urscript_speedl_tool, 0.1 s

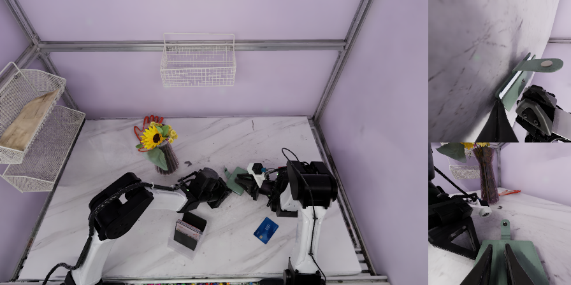R 95 837 496, -89 14 43, 44 5 90, 18. L 54 869 460, 64 64 42, 49 -76 42, 0. Camera 882, 0 78 63, 100 0 0

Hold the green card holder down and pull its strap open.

speedl(in_tool([0.000, 0.000, 0.000, 0.00, 0.00, 0.00]), a=5) # right
rq_move(208) # right
speedl(in_tool([0.000, 0.000, 0.000, 0.00, 0.00, 0.00]), a=5) # left
rq_move(254) # left
